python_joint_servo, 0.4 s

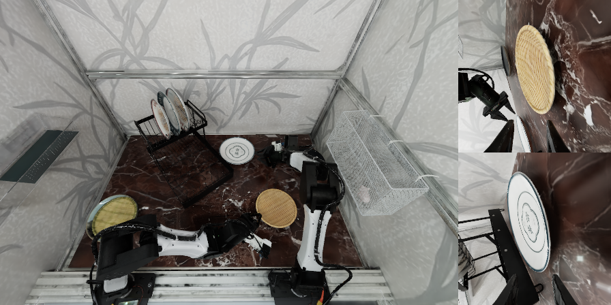R joints -5 131 90 -10 -51 47, 537 -215 63, 46 74 -49, -28 -41 -87, 36. L joints -72 114 57 28 -20 80, 206 -171 74, 56 -69 -46, -28 36 -89, 33. Camera -49 -60 795, 64 0 -77, 0 -100 0
right.servo_j([-0.080, 2.279, 1.564, -0.181, -0.885, 0.825])
right.gripper.move(0.036)
left.servo_j([-1.264, 1.989, 0.993, 0.496, -0.341, 1.394])
left.gripper.move(0.033)

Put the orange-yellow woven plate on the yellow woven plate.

left.servo_j([-1.266, 2.024, 0.992, 0.517, -0.316, 1.408])
left.gripper.move(0.035)
